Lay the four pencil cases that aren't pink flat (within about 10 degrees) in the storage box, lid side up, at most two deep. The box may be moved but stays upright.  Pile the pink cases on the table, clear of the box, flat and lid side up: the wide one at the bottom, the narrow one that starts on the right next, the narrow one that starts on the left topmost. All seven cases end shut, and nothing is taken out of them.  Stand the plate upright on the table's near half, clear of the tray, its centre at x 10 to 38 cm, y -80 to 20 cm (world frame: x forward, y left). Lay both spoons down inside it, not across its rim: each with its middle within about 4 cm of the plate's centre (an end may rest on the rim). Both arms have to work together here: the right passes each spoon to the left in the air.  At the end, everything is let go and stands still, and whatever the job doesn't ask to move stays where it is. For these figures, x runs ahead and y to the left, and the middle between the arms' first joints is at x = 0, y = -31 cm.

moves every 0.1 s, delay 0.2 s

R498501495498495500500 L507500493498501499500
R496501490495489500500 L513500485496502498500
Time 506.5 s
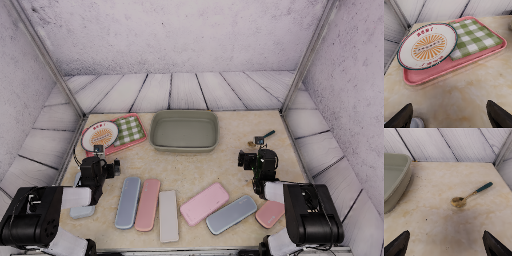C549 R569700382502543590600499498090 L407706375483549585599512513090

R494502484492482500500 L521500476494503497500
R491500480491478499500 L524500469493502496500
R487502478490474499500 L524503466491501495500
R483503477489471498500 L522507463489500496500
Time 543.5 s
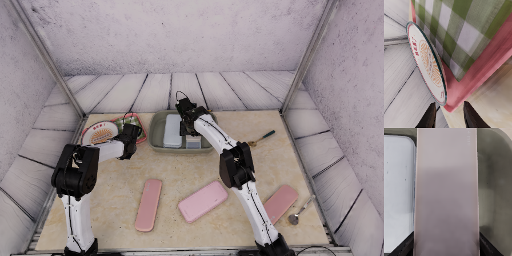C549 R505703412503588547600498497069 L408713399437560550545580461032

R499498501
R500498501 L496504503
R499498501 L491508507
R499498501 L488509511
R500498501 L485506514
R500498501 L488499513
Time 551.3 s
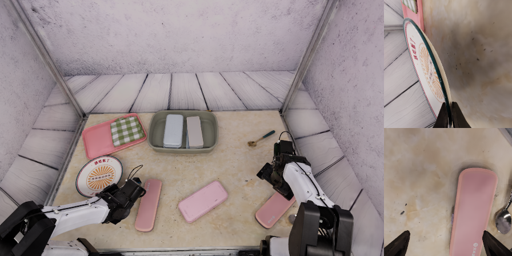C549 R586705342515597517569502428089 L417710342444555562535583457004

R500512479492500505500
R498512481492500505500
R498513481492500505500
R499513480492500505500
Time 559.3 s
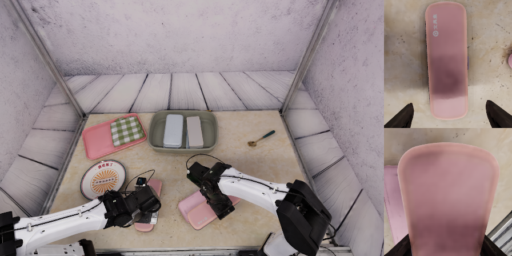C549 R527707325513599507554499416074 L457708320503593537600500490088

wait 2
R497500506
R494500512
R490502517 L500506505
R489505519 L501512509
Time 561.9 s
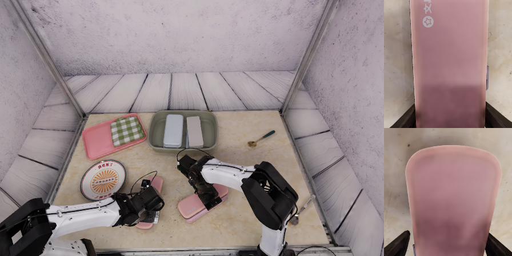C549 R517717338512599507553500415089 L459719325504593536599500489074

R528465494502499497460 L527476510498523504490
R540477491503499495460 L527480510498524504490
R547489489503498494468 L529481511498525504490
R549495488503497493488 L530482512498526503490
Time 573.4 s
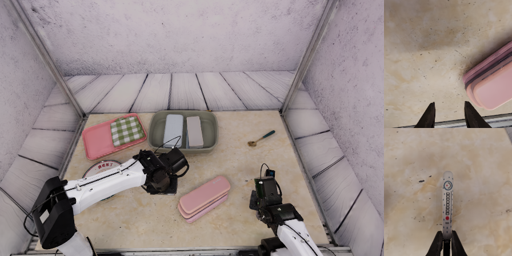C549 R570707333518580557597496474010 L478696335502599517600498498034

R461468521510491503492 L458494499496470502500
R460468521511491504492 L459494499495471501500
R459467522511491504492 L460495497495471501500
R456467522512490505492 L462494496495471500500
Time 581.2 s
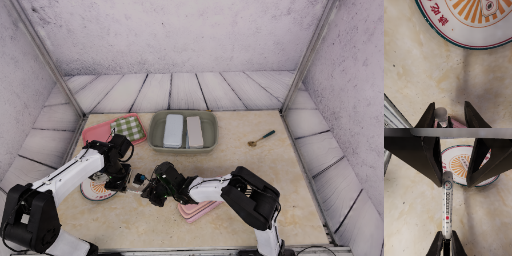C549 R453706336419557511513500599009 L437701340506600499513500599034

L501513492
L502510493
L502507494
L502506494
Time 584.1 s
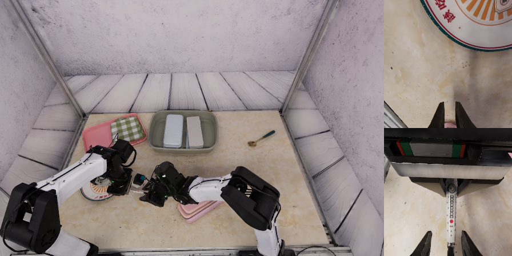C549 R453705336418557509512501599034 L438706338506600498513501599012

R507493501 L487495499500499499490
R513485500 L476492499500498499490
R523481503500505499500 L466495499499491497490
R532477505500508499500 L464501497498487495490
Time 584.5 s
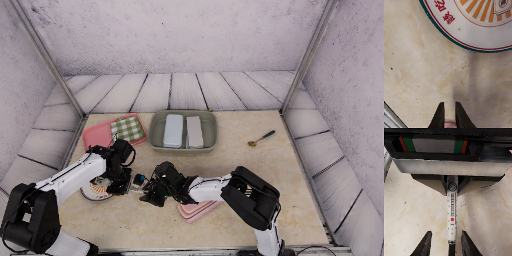C549 R453705335418557509512500599034 L436705338506600499511500599012

R541487513499514498500 L465508497497484492490
R545499518498519496500 L468509499498482490490
R546508521496522496500 L471508503501482489490
R546509523496524496500 L472507506503481489490
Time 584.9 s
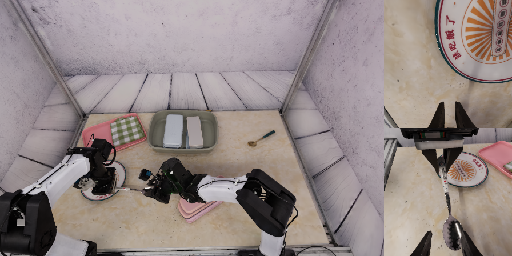C549 R461698338418555516518498598034 L423705338508600500493501600012

R545505525497525497500 L472508507504481488490
R544501526499525498500 L472508508504481488490
R544500526499525499500 L472508509505481489490
R545501526499525499500 L472510509505481489490
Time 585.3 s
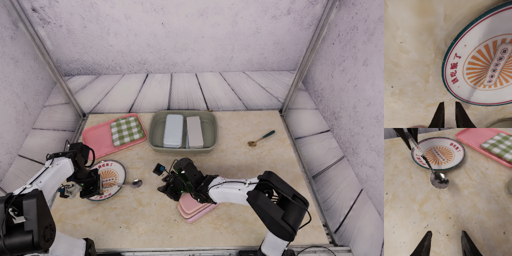C549 R473701344426560530538500593034 L410708338516599504469501595012

R546501526499526499500 L473512508505481489490
R546500526499526499500 L473512508505481489490
R546500525499526499500 L477510509505483490490
R546501524498526499500 L481509509505485491490
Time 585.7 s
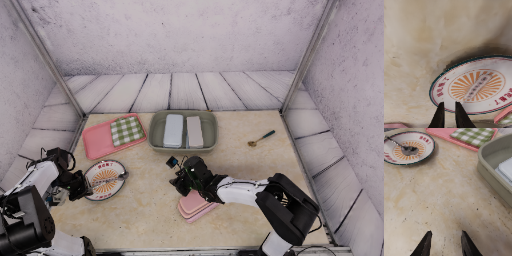C549 R485702352436562545558500582034 L399710339521597513448500586012

R548504523498525498500 L491507508504490493490
R549506522497525498500 L498505507503495494490
R550507521497526498500 L504504505502498495490
R549506519497526498500 L504504504501498495490
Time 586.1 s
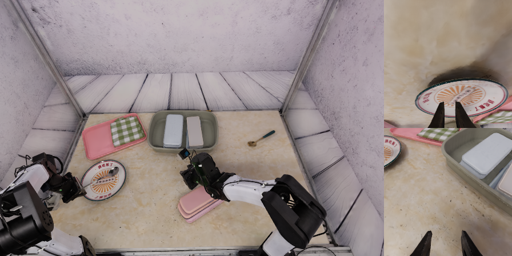C549 R495701360446562557573500569034 L392711339523595520437499577012

R549506518497526498500 L504504503501498495490
R550506518497525498500 L504504503500499495490
R550505519497526499500 L503503502500499496490
R549505519497526499500 L502501501
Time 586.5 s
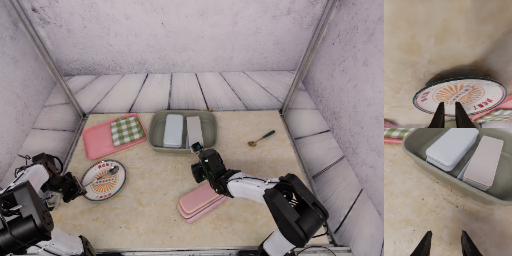C549 R509703369463564568588500548034 L392712340524595521436499577012

R548505520497526499500
R547505522497525499500
R547506522496525499500
R547507520496525499500
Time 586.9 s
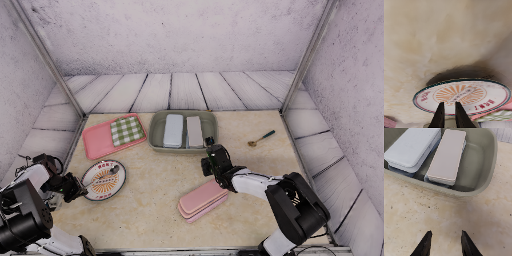C549 R522703376480565573596500527034 L393712341527594522435501576012

R547507519496526499500
R547508518496526498500
R548508517496526498500
R548508517496526499500
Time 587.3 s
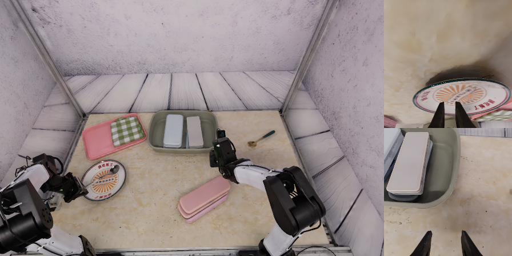C549 R534704384496567574600501505034 L393712341527594522435501576012

R549508516496526499500
R548508516496526499500
R548508514495526499500
R548508513495526499500
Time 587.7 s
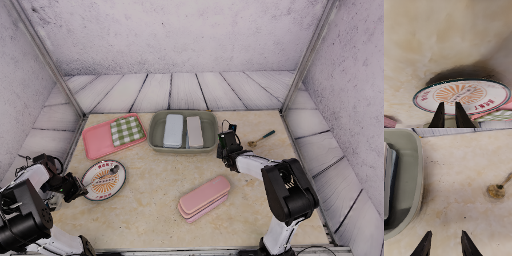C549 R544705391510568572599501485034 L393712341527594522435501576012

R549508512495526499500
R548509511495526499500
R548510510495526499500
R548511509495526499500
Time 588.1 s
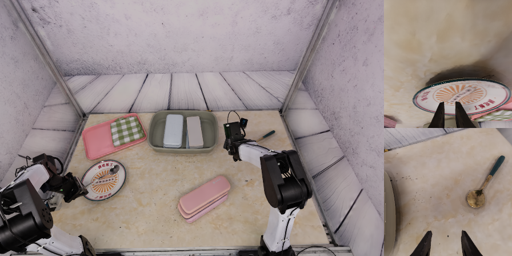C549 R558706400527570566592502460034 L393712341527594522435501576012

R548511508494526499500
R546510506494525499500
R535509500494520498500
R531509496494517498500
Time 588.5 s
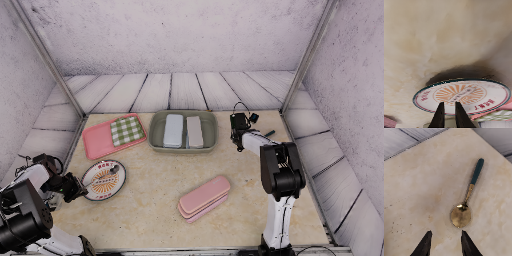C549 R570707408539572557580503441034 L393712341527594522435501576012

R527509495494515498500
R527508497495515498500
R526508496495514498500
R521508492495511497500
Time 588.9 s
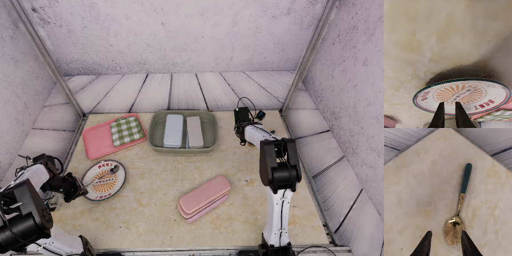C549 R577708412545574550572503430034 L393712341527594522435501576012

R518508491495510497500
R517507491495509497500
R518506494496509497500
R519506494496509497500
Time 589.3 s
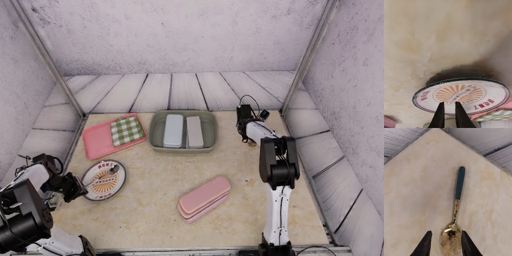C549 R581708413548575546566503425034 L393712341527594522435501576012

R519507493496509497500
R517507493495509497500
R514506491495507497500
R512506490496506496500
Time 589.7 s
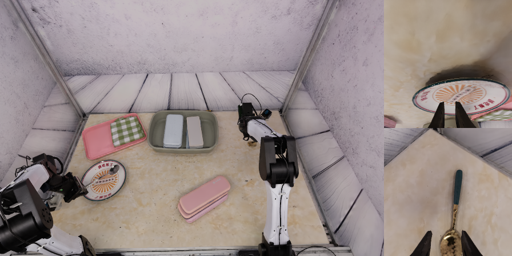C549 R584709415550575543562504422034 L393712341527594522435501576012

R510506488496505496500
R510506489496505496500
R510506489496505496500
R510506489496505496500
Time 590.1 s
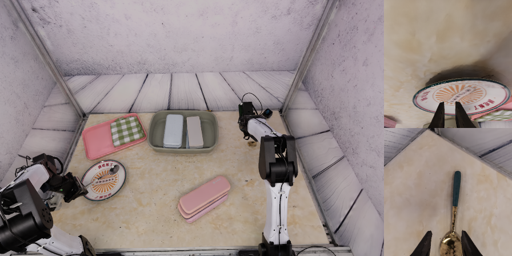C549 R584709415551575542561503421034 L393712341527594522435501576012

R508506491496504497500
R506505493497503498500
R504504495
R502501498
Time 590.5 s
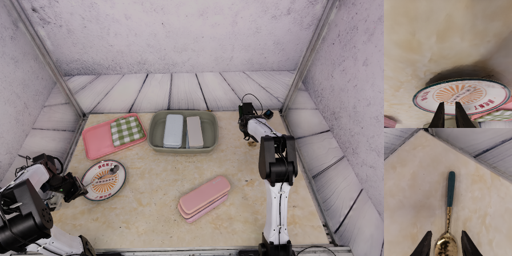C549 R586709414554575539559501419034 L393712341527594522435501576012

hold
hold
hold
R504503504 L495500508
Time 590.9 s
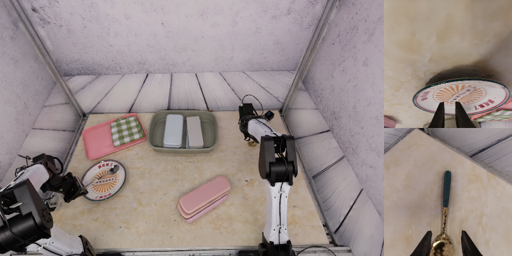C549 R587710413555574537557498418034 L393712341527594522435501576012

R509506508500501500500 L489500515
R513509511 L485500521
R513508513501501501500 L484503522
R513506515501501501500 L490514514497500498490
R512504519 L494523508497501498490
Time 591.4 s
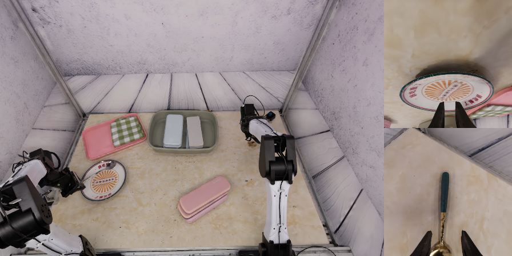C549 R590712414556575535556498417034 L389710345525594524435498576012

R509505517501500501500 L499530501497501498490
R505507512 L500530500
R502507508 L501528499
R500505507 L502525498
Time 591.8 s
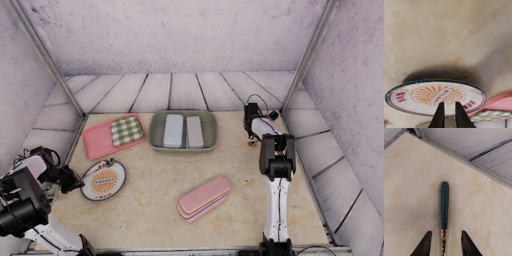C549 R595716418558574534552498415034 L386714350526594523434500575012

R499505506 L502520499499501499515
R498505505 L502516499499501499515
R497506505502497501500 L502514498499501499513
R497508504502497501500 L503513496
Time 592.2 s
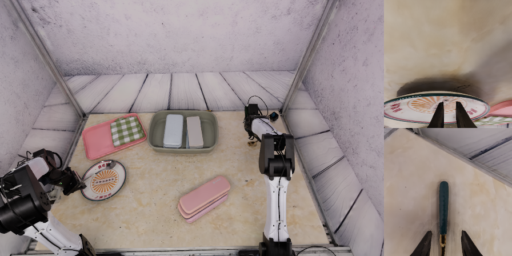C549 R596718418558575533552497415034 L386717350526594523434499575019

R497511502 L504514496
R497508502 L504511496
R497504504 L502507498
R497503504 L501506497
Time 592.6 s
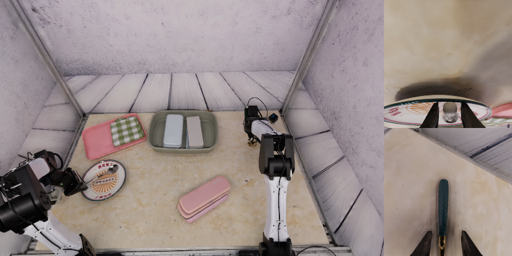C549 R596720418558574533552497415034 L386719350527593523435500576026

R497502504 L500506496
R497502503 L500505496
R497502503 L499505496
R497502502 L499504496
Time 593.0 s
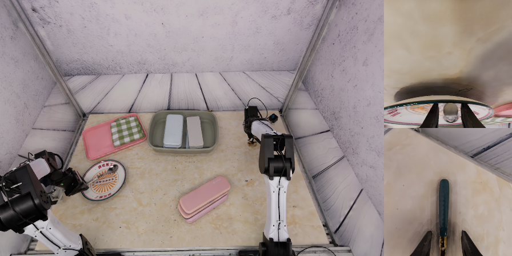C549 R596720418558574534553498415034 L387719350528593524435500576026

R497502502 L499503496
R497502501 L499503496
R498501501 L499502496
L499502496
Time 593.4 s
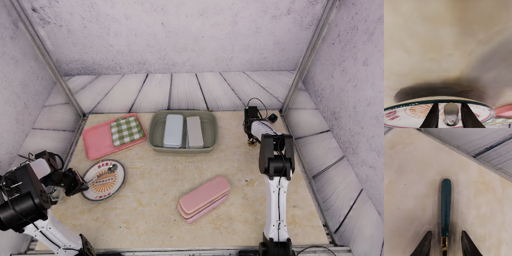C549 R596721419557574535554499416034 L387720350528593524435500576026

L499502496
L499502496
L499502496
L499502496
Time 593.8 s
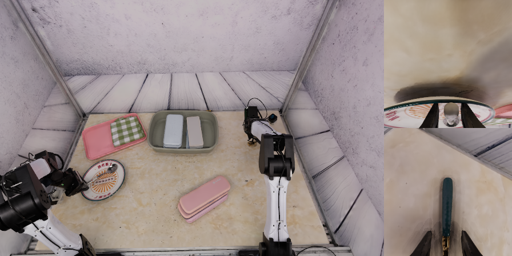C549 R595721419556575535554499416034 L387720350528593524435500576026

L500501497
L500501497
hold
hold
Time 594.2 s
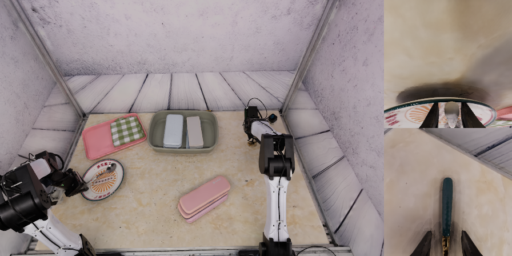C549 R595721419556575535554499416034 L386720350527593523435500576026

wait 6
R500505499
R500511498
R500514498 L501488499
R500516498 L501477500
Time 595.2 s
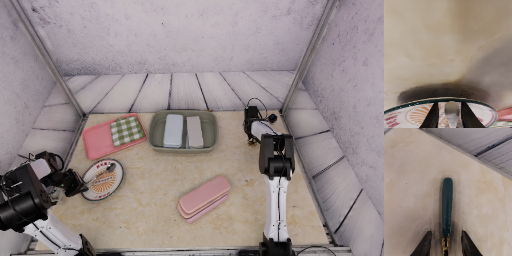C549 R595721419556575536554499416034 L386721350527594523435500576026

R500516499 L508467502500503501500
R500516499 L514459507501506502500
R500516497499500500466 L525460513503511503508
R499516495498500500466 L534459523506515503508
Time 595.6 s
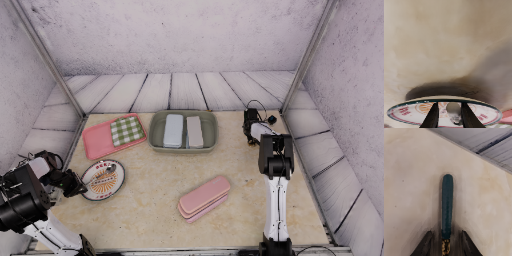C549 R595724419556574536554500416034 L387719346527595516436506576026

R499516493496500500486 L540461526508517504500
R499516492496500500491 L543463526508518504500
R499516492496500500491 L540464526508516503500
R499502493496500500491 L540464526509515502500
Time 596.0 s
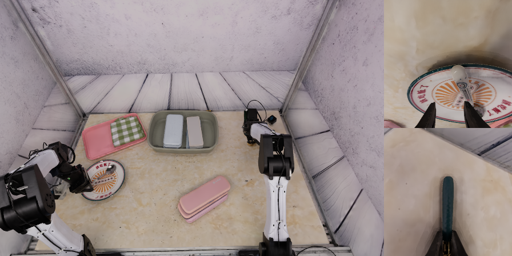C549 R595724420557573538554502416011 L397713347524597505449509586033

R499488495495500500491 L541464526509515502500
R500479495495500500491 L541466524509514502500
R490472492497494500491 L542466524509514501500
R480467491500489499491 L542467523508514501500
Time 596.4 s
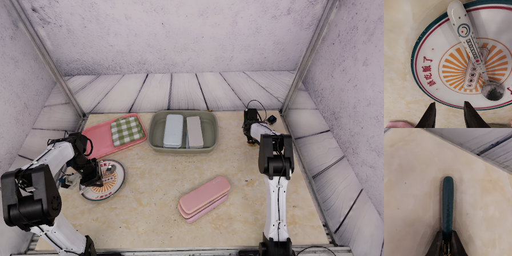C549 R595724419557574536554500416011 L409708350519598498467508594033

R469464488502483499491 L544468523508515500500
R459462491505478499491 L545471522507515500500
R455460497508476500491 L546474520506515500500
R456459501511475500491 L546474519505515500500
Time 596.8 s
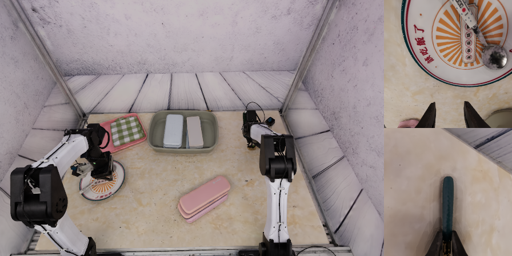C549 R591723412554576535561493421011 L420702354512599496484506598033

R458458503512475500491 L547473519506515500500
R458458502512475500491 L546473518506514499500
R457458502512475500491 L541475515506513498500
R456459502512475500491 L537477514505511497500
